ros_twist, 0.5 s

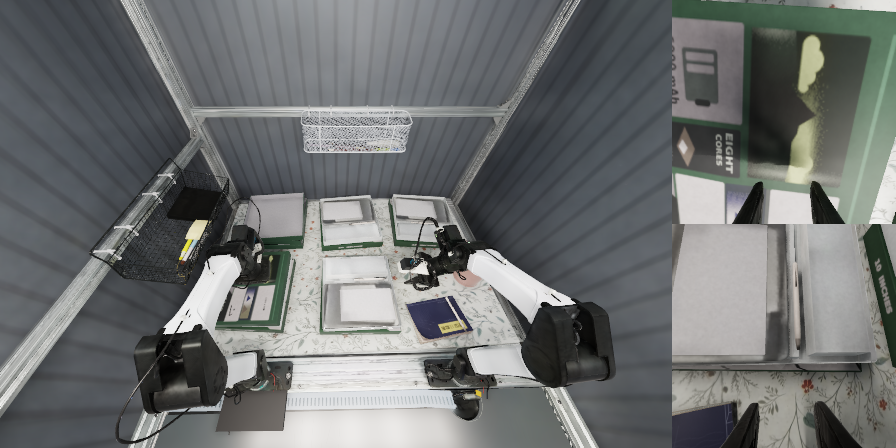R 266 -179 122, 9 61 -79, 99 1 13, 37. L 270 327 121, 20 1 -98, 7 -100 1, 29. Camera -46 68 798, 63 0 -78, -1 -100 -1

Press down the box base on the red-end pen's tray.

right_twist: {linear: {x: 0.003, y: 0.011, z: -0.079}, angular: {x: 0.00, y: 0.00, z: -0.01}}
right_gripper: {position: 0.037}
left_twist: {linear: {x: 0.001, y: 0.000, z: 0.001}, angular: {x: 0.00, y: -0.01, z: 0.00}}
left_gripper: {position: 0.030}
